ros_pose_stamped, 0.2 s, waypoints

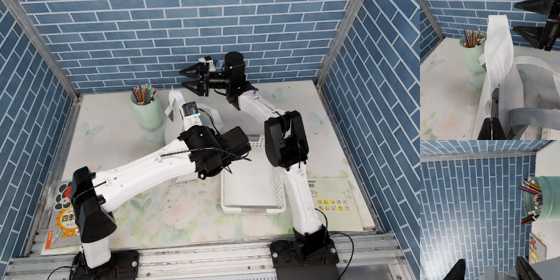R 544 41 260, 16 99 -1, -3 -1 -100, 50. L 302 29 276, 82 33 -46, 33 -94 -9, 3. Camera -113 -20 860, 55 -2 -83, -6 -100 -1
right_pose: {position: {x: 0.5443, y: 0.0407, z: 0.2599}, orientation: {x: -0.709, y: 0.065, z: -0.047, w: 0.700}}
right_gripper: {position: 0.0498}
left_pose: {position: {x: 0.3019, y: 0.0288, z: 0.2764}, orientation: {x: -0.846, y: -0.118, z: -0.504, w: 0.124}}
left_gripper: {position: 0.0031}

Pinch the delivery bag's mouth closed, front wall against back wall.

right_pose: {position: {x: 0.5443, y: 0.0408, z: 0.2601}, orientation: {x: -0.709, y: 0.066, z: -0.050, w: 0.700}}
right_gripper: {position: 0.0507}
left_pose: {position: {x: 0.3031, y: 0.0260, z: 0.2761}, orientation: {x: -0.847, y: -0.120, z: -0.504, w: 0.122}}
left_gripper: {position: 0.0199}
